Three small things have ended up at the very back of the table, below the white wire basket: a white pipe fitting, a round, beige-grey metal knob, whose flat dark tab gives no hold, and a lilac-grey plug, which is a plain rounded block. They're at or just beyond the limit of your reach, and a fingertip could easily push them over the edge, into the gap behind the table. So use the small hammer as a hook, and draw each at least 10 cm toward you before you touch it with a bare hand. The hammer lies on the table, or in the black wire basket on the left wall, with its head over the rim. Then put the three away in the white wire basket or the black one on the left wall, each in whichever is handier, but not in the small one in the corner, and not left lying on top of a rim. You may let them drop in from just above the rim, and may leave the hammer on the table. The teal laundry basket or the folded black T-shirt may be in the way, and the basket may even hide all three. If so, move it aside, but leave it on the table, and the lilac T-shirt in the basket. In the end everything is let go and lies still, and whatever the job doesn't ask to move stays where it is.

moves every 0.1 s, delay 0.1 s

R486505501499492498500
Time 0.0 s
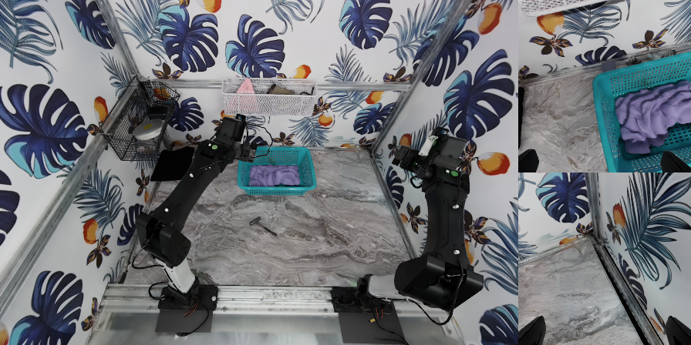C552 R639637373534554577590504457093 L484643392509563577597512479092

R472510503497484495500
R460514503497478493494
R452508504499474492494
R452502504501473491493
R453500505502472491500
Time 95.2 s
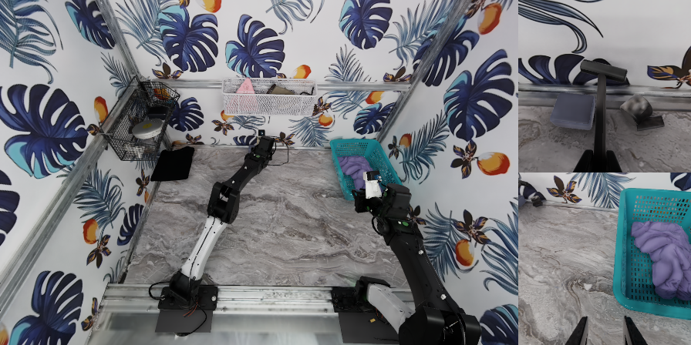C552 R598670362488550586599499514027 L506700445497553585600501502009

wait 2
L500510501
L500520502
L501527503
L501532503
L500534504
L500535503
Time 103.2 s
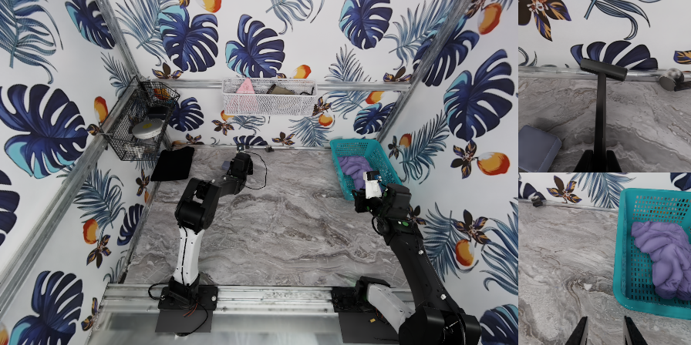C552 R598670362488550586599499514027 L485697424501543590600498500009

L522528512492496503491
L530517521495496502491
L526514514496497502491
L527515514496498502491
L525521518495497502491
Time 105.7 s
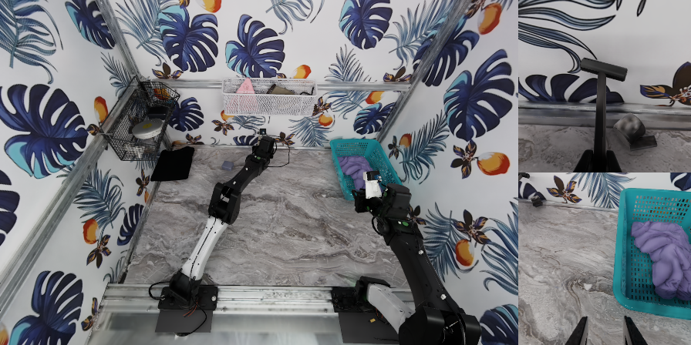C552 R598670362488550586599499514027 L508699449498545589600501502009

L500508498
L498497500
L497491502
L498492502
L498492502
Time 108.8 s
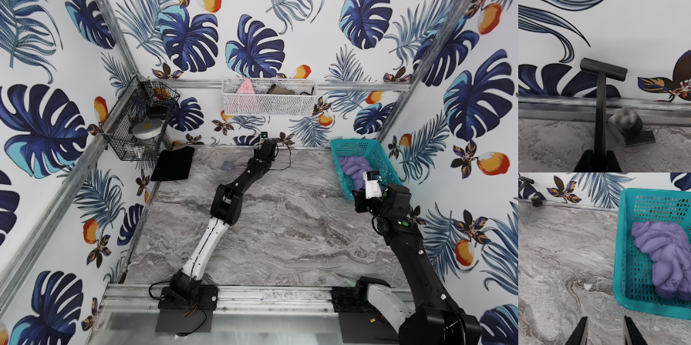C552 R598670362488550586599499514027 L509703449498544590600499502009

L500542500496500501491
L500540500496500501491
L500539500496500501491
L500537500496500501491
L500533500497500500491
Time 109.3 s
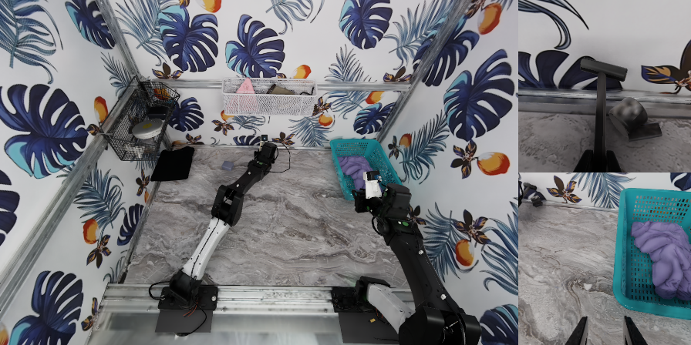C552 R598670362488550586599499514027 L510708449498545589600500503009

L500531500497500500491
L500530500497500500491
L499531499496500501491
L499531499496500501491
L499529498496500501491
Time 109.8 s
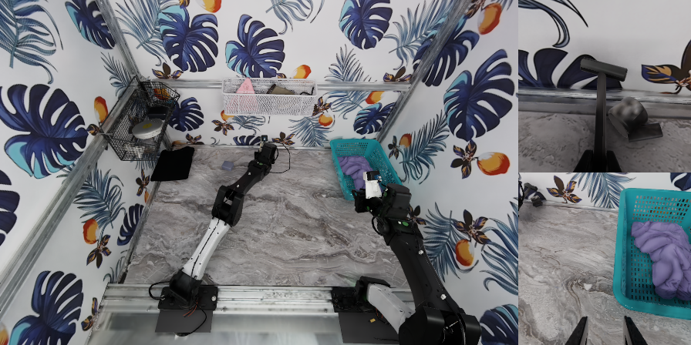C552 R598670362488550586599499514027 L510709450498545589600499503009

L499522498497500501491
L500509499
hold
L500497501
L500497501
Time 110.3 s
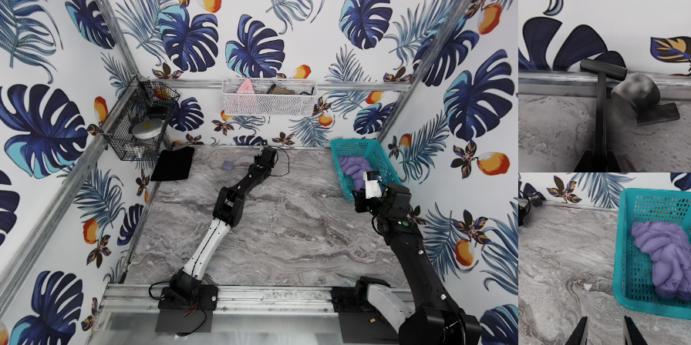C552 R598670362488550586599499514027 L509717449497548588600501503009

L500497501
L500497501
L500497501
L500497501
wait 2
L499502499
L499502499
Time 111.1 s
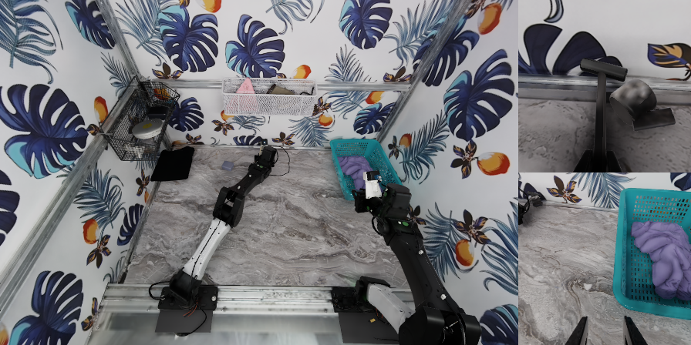C552 R598670362488550586599499514027 L510715449498547588600500503009

L499503499
L499502499
L499502499
L499502499
L499503499
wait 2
L500497501
L500496501
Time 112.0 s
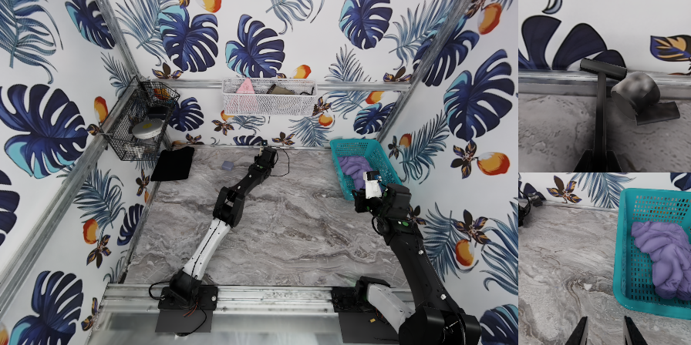C552 R598670362488550586599499514027 L509717449497548588600501503009

L500496501
L505496496
L510496491
L515496484
L516493479
L519493473499502500491
L522493469499504500491
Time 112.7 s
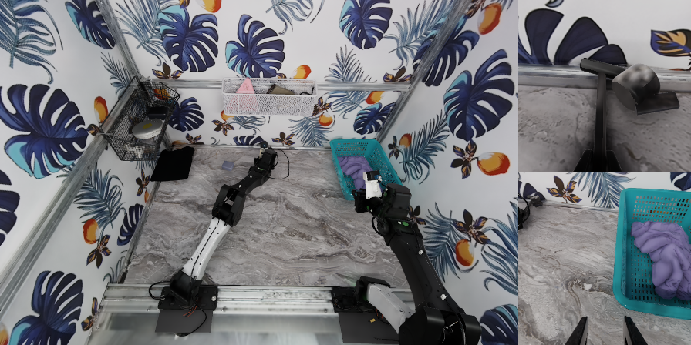C552 R598670362488550586599499514027 L510718446497547588600500504009

L521494464498510500491
L519494462498515500491
L518493461498517500491
L519493462498518501491
L521493463499517501491
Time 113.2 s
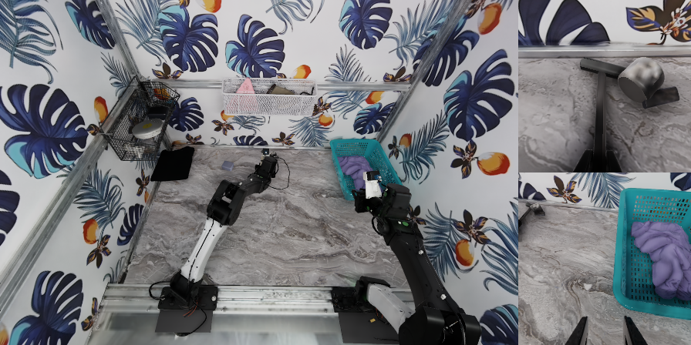C552 R598670362488550586599499514027 L512718433506549587600499494009

L522493465499515501491
L522493470499513501491
L520493479500511501491
L517493482500509501491
L515492483500508501491
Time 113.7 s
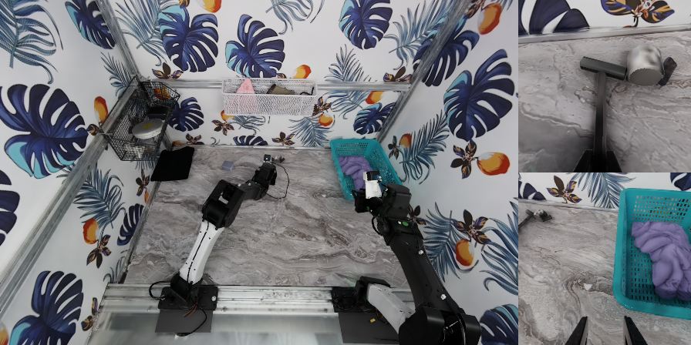C552 R598670362488550586599499514027 L515718423515550585598500483009

L514492482499508501491
L514492482499508501491
L514493483499507501491
L514493483499507501491
L514493484499507501491
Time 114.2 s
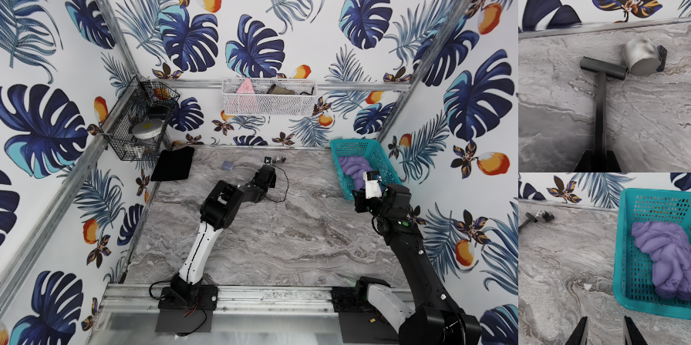C552 R598670362488550586599499514027 L515718419519550584598500479009

L513493485499506501491
L512493489500505501491
L511493491500505501491
L510493493500504501491
L509493493500504501491
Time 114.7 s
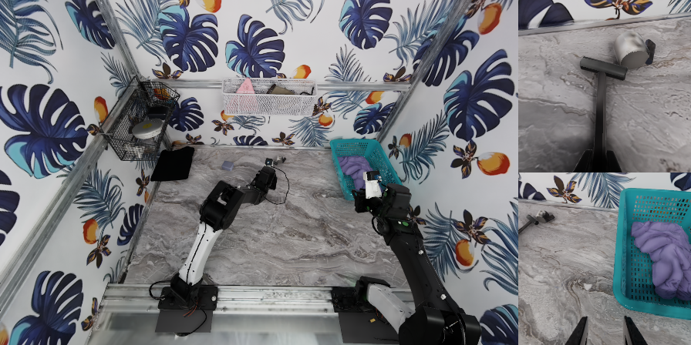C552 R598670362488550586599499514027 L517717417521551584597500476009

L509493493500504501491
L508493494500503501491
L505494497
L501494500
L498495502
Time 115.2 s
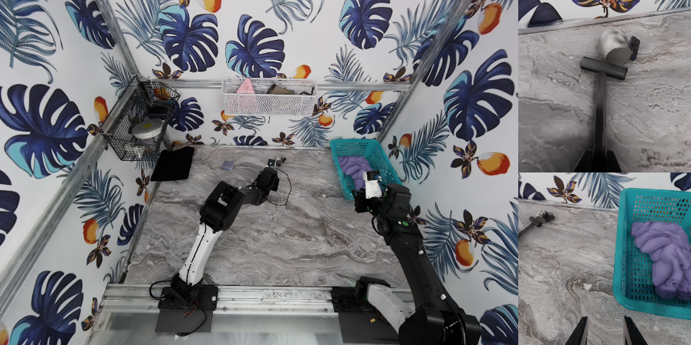C552 R598670362488550586599499514027 L520717415524551582596500472009

L497497502
L497499502
L497499502
L498499502
hold
L499489496
L498478491500500500491
L503468493499496494491
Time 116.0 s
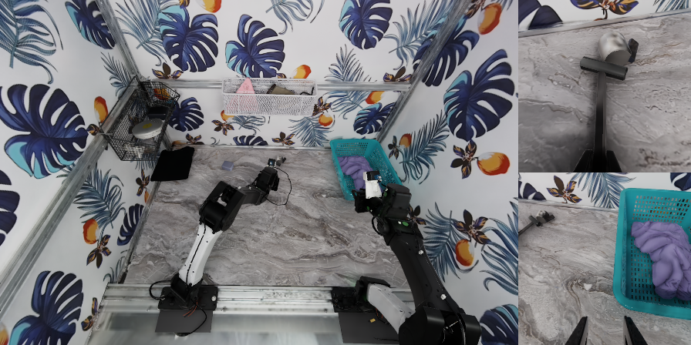C552 R598670362488550586599499514027 L519715414524552582596501471009

L509463498498491488491
L516466502497488483491
L520471505495486480491
L520477509494485478491
L519481513494483478491
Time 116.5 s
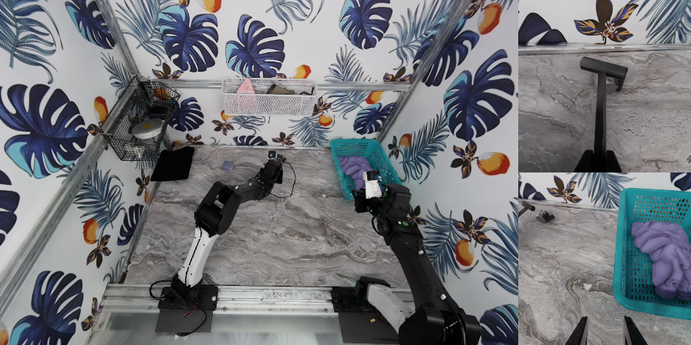C552 R598670362488550586599499514027 L524701414524549584597486481009

L519492519493483478491
L520509522491483479491
L520529523488484481491
L520542521486484482491
L518545519486484483491
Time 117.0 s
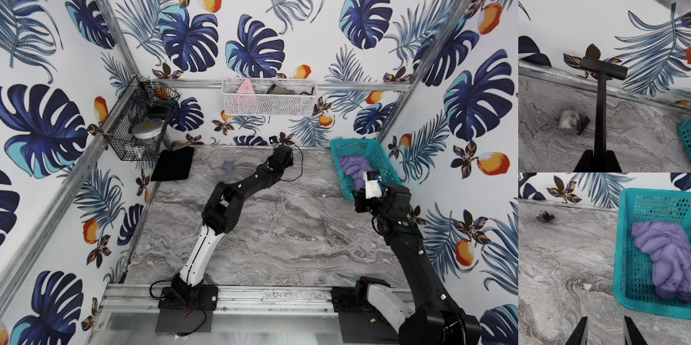C552 R598670362488550586599499514027 L533686424523542588590456498009

L517543517487485483491
L511547509490489489491
L505552503491492495491
L501556499492495500491
L501549499494497501491
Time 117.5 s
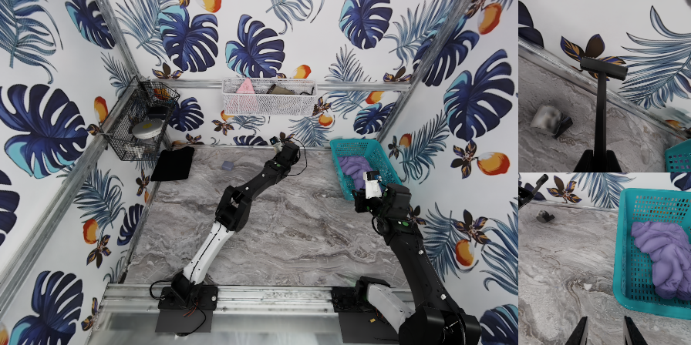C552 R598670362488550586599499514027 L538691430520545587580441512009

L502543499495498501491
L502538499497498501491
L502540499497498501491
L502543500497498502491
L502544499497498502491
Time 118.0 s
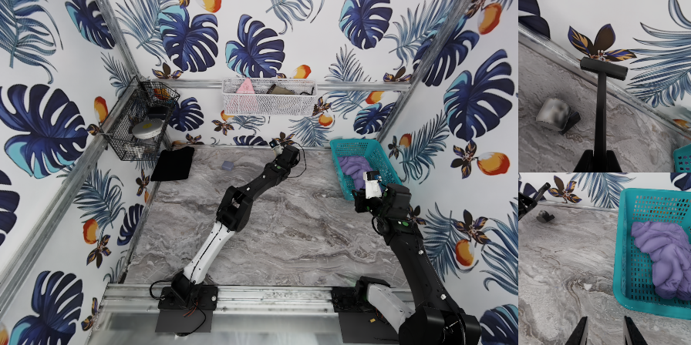C552 R598670362488550586599499514027 L538696430519547586580441515009

L502545499497499502491
L502544499497499502491
L502540499497499502491
L503537499497499501491
L502536499497499501491
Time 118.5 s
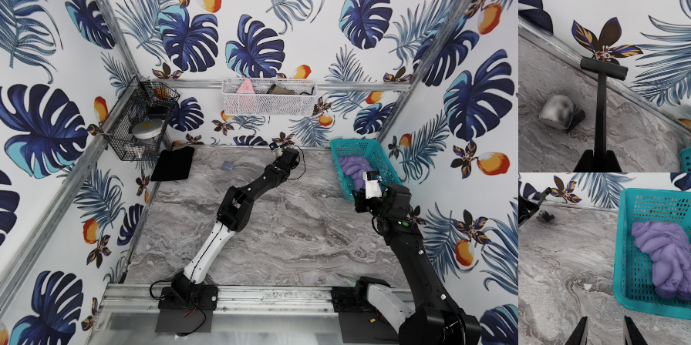C552 R598670362488550586599499514027 L538699430518547586580442515009

L502535499497499501491
L502535499497499502491
L502536498497499502491
L501533498496499502491
L501522498497499501491
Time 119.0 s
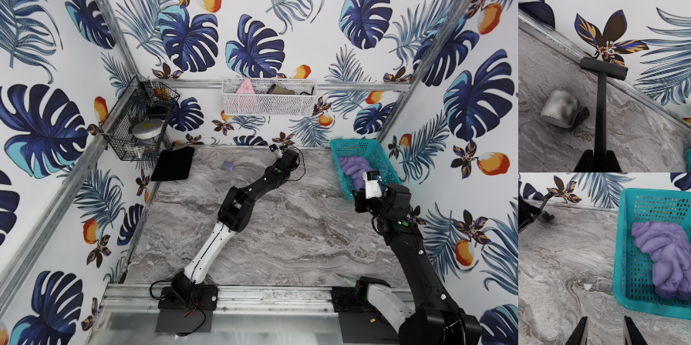C552 R598670362488550586599499514027 L538704430518548586580442516009

L500507499
L500496500
L499492501
L500492501
L500493501
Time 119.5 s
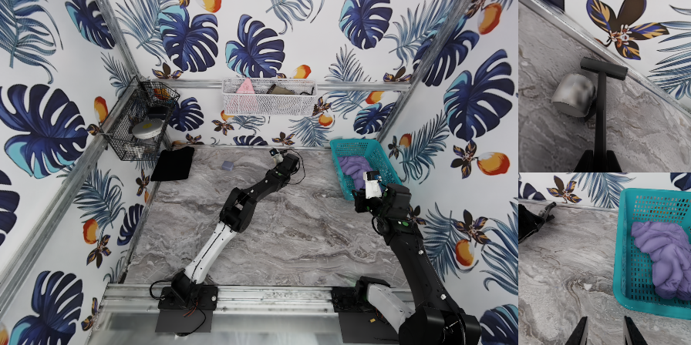C552 R598670362488550586599499514027 L538710430517551585580443518009

L500493501
L500493501
L500493501
L500493501
L500493501
L500493501
L500493501
L500493501
L500493500
L500494500
L500495500
L500495500
L499495493
L497496485
L496497477
L498498474
L499501474
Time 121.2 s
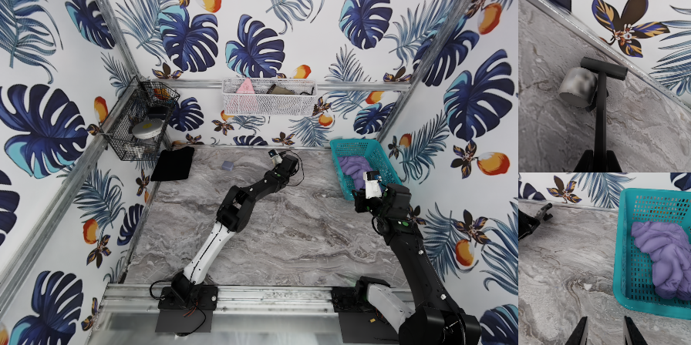C552 R598670362488550586599499514027 L536708425516552584581445518009

L498503474
L497503475
L497502479
L497502482
L498503489
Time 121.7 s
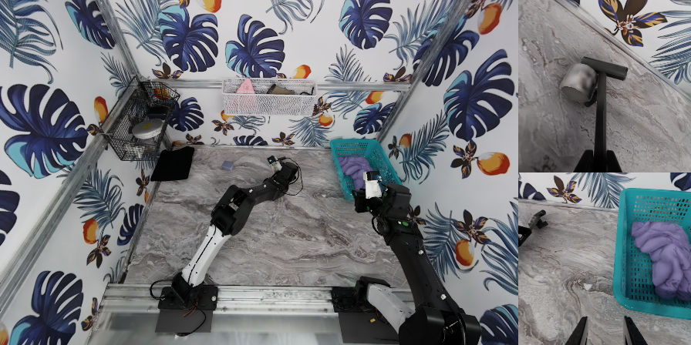C552 R598670362488550586599499514027 L535708415517551584581444518009

L498504490
L499504491
L498505489
L498505488
L498506487
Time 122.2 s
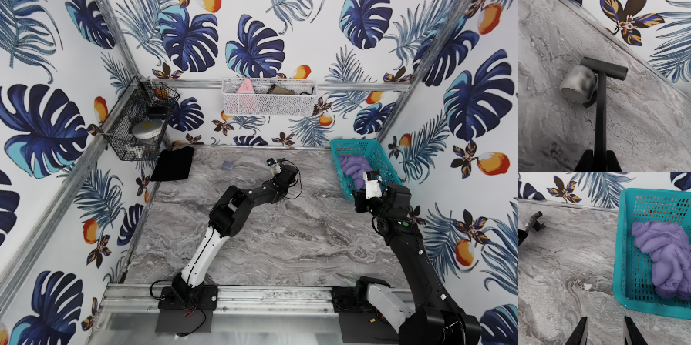C552 R598670362488550586599499514027 L534707412517550585581443517009

L498506488
L499506491
L499507494
L499507495
L499507496
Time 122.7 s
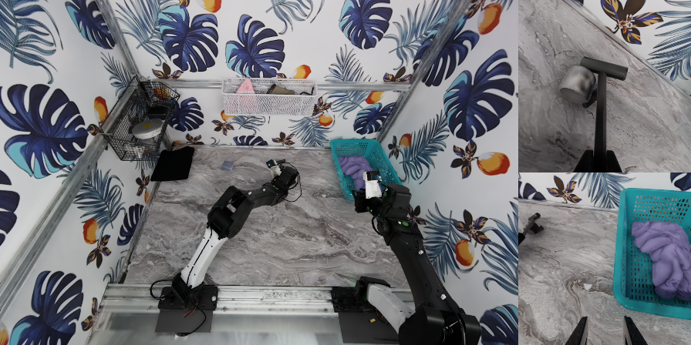C552 R598670362488550586599499514027 L534707409517550585580443517009

L499507496
L499507496
L499507496
L500505497
L500502499
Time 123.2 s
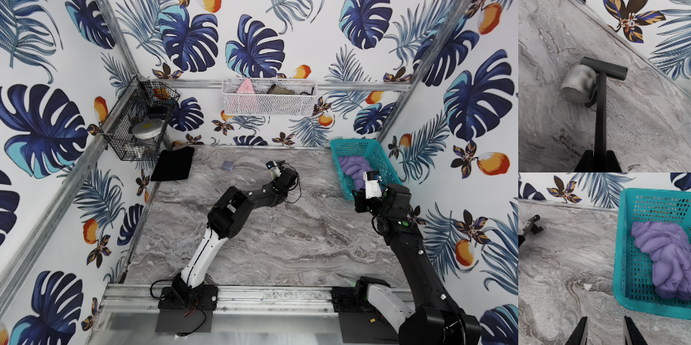C552 R598670362488550586599499514027 L534708408517550585580443517009

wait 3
L502486505
L504471510
L504449509
L503432507
L497441496
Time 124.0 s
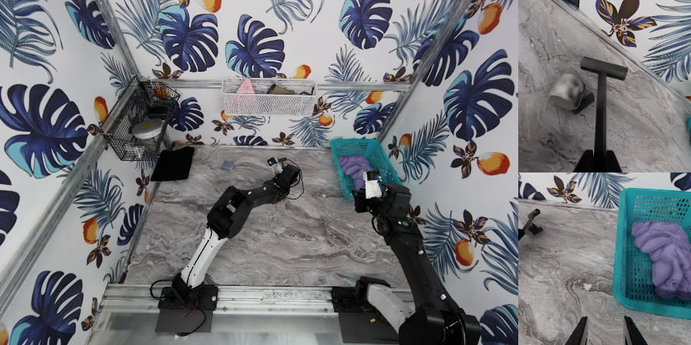C552 R598670362488550586599499514027 L536701410517549585580443517009

L494457488
L493491482497500503491
L494520479496500504491
L494539477494500505491
L495540478496500504491
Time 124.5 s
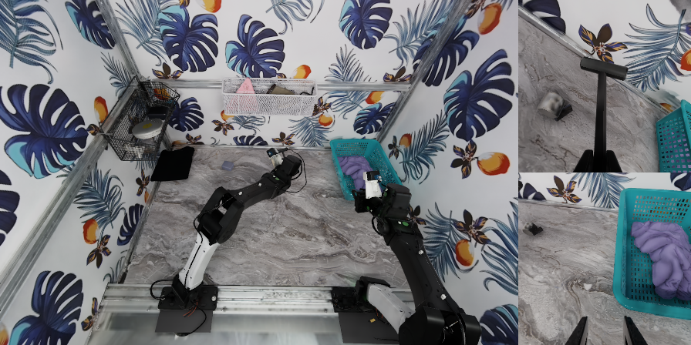C552 R598670362488550586599499514027 L534687405518547586579441516009

L496528481
L497516484
L499509486503499497491
L499508487504499496491
L499509487503499497491
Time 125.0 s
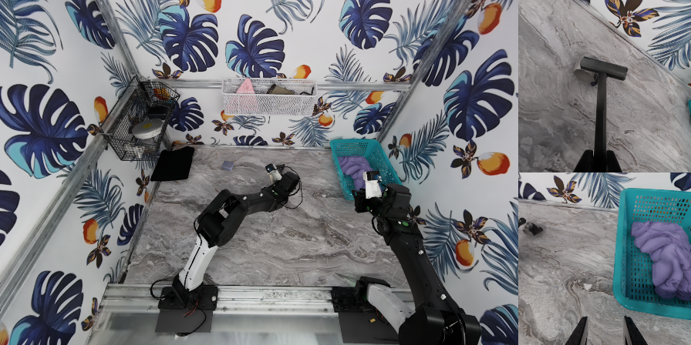C552 R598670362488550586599499514027 L532701396516552584582446518009

L498511488502499498491
L498509491
L499503496502499498491
L499501497502499498491
L499501497
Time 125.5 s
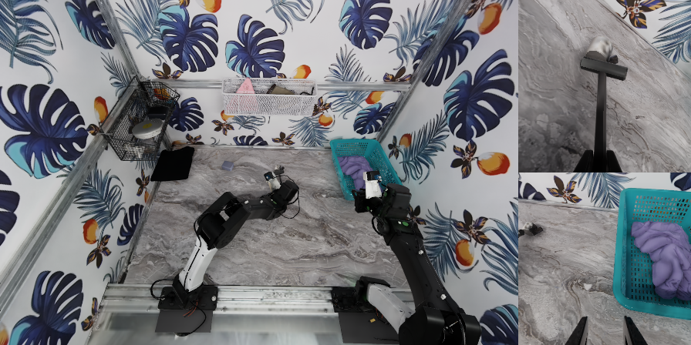C552 R598670362488550586599499514027 L531706390517552584581445518009

L499503496
L499505495
L499506495
L498507495
L499505497
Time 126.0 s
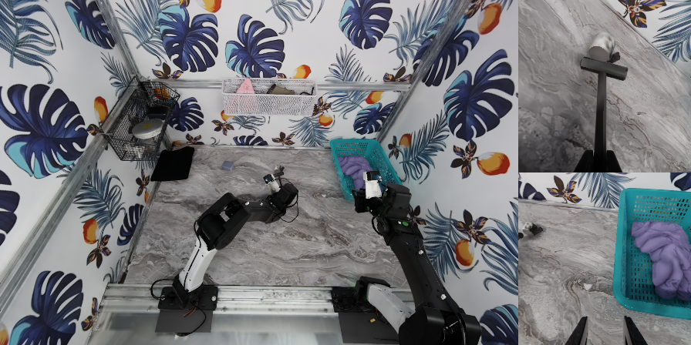C552 R598670362488550586599499514027 L531708388517551585581443517009

L499502499
hold
hold
hold
L499502500
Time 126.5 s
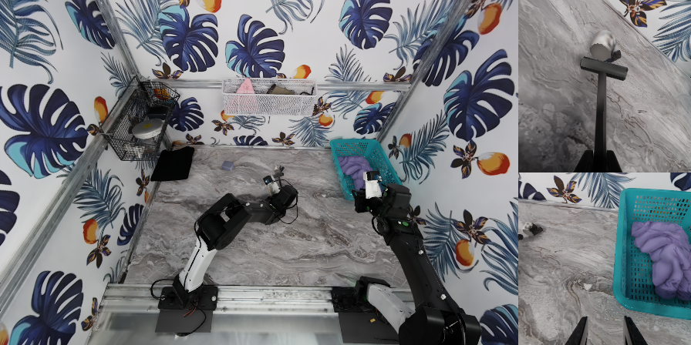C552 R598670362488550586599499514027 L531708388517550585580443517009

L499502500
L499502500
L499502500
L500502500
L500502499
L500502500
L500502500
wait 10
L503502498501505506491
L507503497503510512491
L510504496504514518491
L512505495505517521491
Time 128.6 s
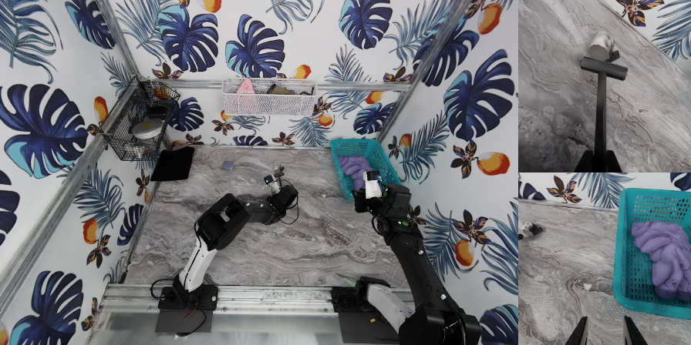C552 R598670362488550586599499514027 L531708388517549585584447514009

L513507495504518522491
L513509495504519523491
L513511494504519523491
L514512494504519523491
L515513494504520523491
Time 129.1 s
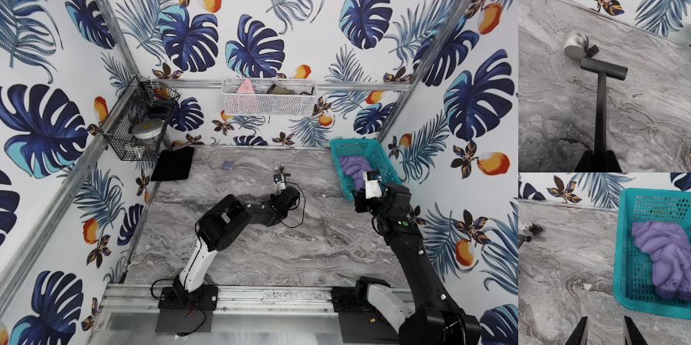C552 R598670362488550586599499514027 L535707386521548585595468494009

L515514494504520524491
L514514496504520523491
L514514496504520523491
L512516498503516516491
L511517499501511510491
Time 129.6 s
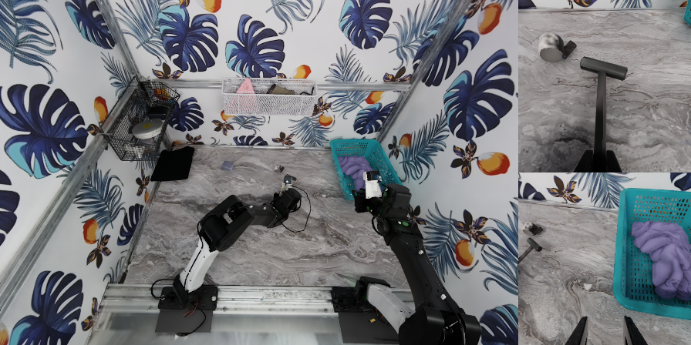C552 R598670362488550586599499514027 L538709384525550583596494474009

L510517500501507505491
L509516500500505503491
L509513500500504501491
L509512500500504500491
L509511501501504499491
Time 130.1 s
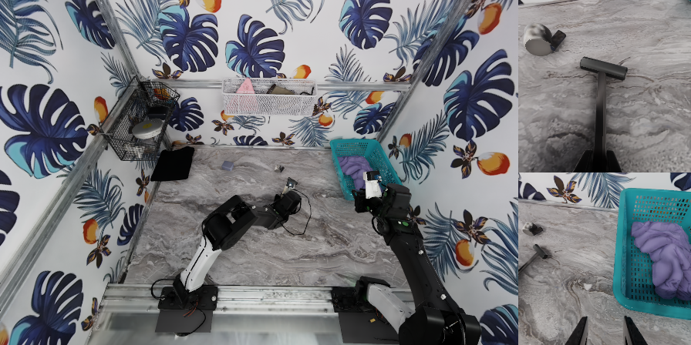C552 R598670362488550586599499514027 L538714384526552581595502469009

L508510501501503499491
L507508501500503499491
L507507500500503500491
L506506500500503500491
L507506500500503500491
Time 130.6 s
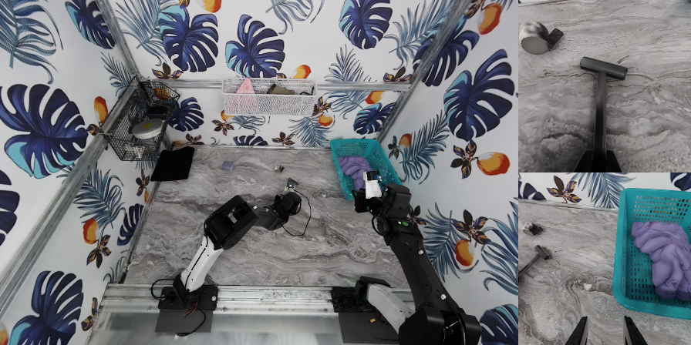C552 R598670362488550586599499514027 L539716384526551582595501469009

L506506500500503500491
L506505500
L505502500
L504500500
L502500500
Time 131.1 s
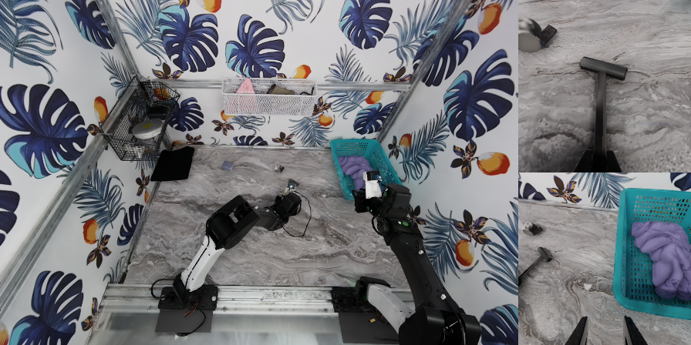C552 R598670362488550586599499514027 L540717384528551581594501467009

hold
hold
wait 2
L499500501500500500519
L499500501500500500519
L499500501500500500516
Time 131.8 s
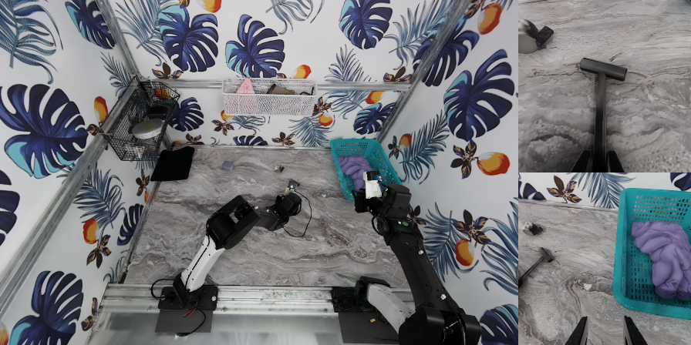C552 R598670362488550586599499514027 L541717384529551581594501466019

L497504499
L496506498498500502500
L496506498498500502500
L495483494
L493459490
L491443494499503502500
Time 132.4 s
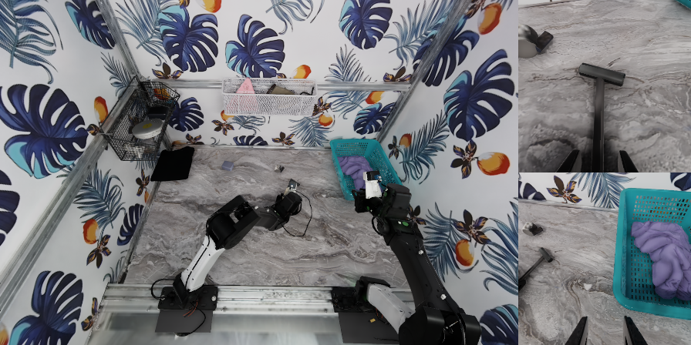C552 R598670362488550586599499514027 L541716384529551581594501466027

L491430501502506501500
L488447513503514503505
L485471522503520507505
L482488531503524509507
L485490532504527509500
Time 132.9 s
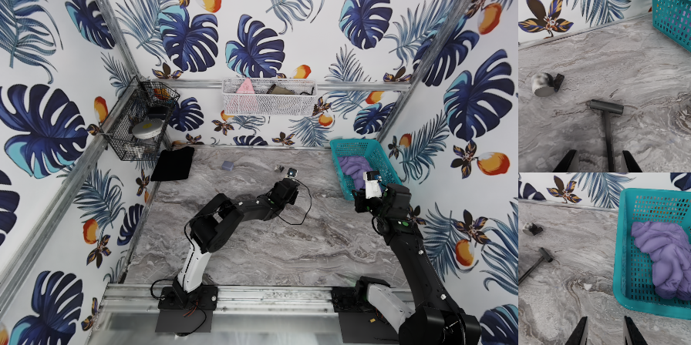C552 R598670362488550586599499514027 L537698388537550578589505455033

L493486530505530508506
L498486528506532507500
L498494527505533508506
L495502524503533509500
L494505523502532510506
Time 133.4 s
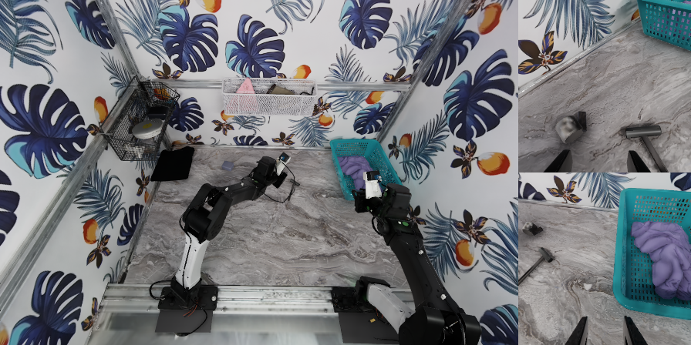C552 R598670362488550586599499514027 L530691405556547568571516431042

L493504522502532510500
L493503520502533509506
L492504519502533509500
L492510513501533509506
L492515508499532510500
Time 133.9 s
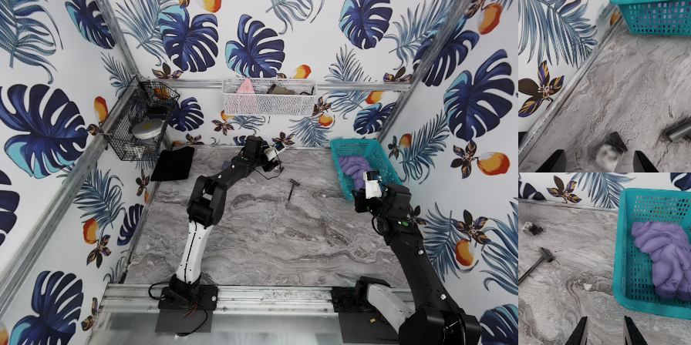C552 R598670362488550586599499514028 L526688421571548551542530414051

L495527498496525508500
L497534489493517505500
L498538483491511504500
L499531488493507502500
L500523492495505500500
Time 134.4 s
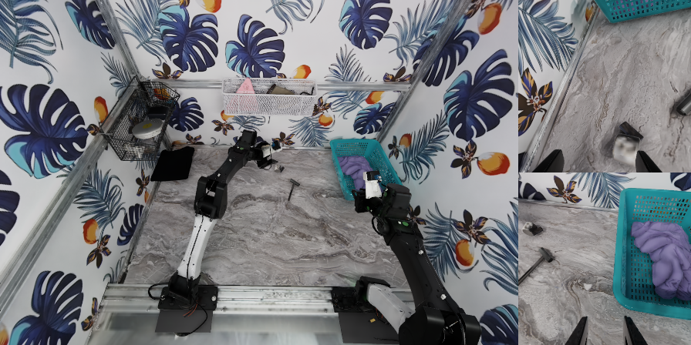C552 R598670362488550586599499514028 L524694425577553536520534408054

L500518495496504499500
L499516497496503499500
L498517498496503499500
L498515499497502499500
L497511499497502499500
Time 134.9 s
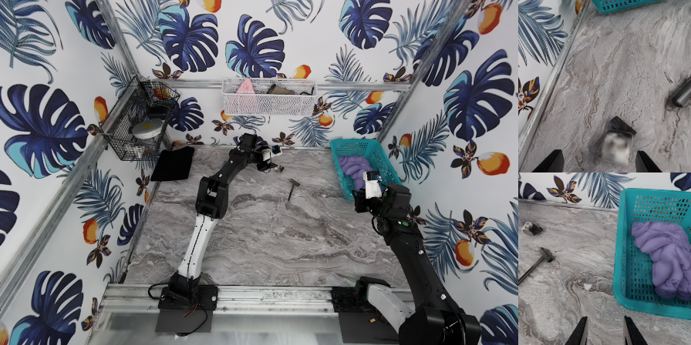C552 R598670362488550586599499514028 L524699425577555533517532407054

L497506499498502498500
L498505499498502498500
L498504498497501498500
L498504498497501498500
L498504498497501498500
L498504498497501498500
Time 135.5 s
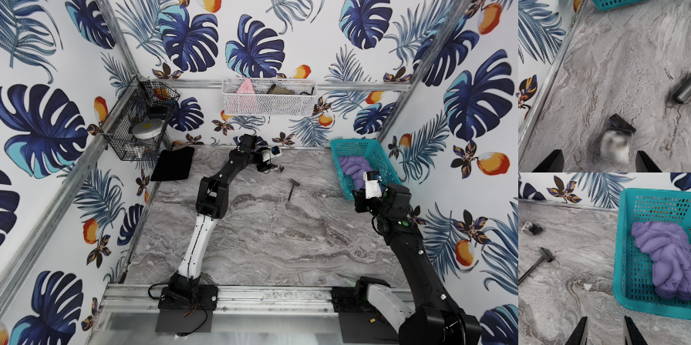C552 R598670362488550586599499514028 L524701425577555532516532407054

L498504498
L499504499
L500503499
hold
hold
